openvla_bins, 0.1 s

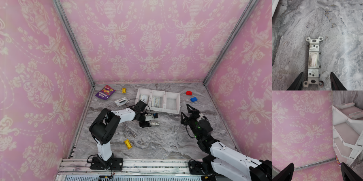R 331 130 802, -16 -67 72, -20 74 64, 80. L 102 248 903, 61 50 62, 2 77 -64, 45. Camera 897, -3 -65 -76

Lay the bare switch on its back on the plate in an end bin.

128 128 128 128 128 128 219 130 129 130 127 128 129 121
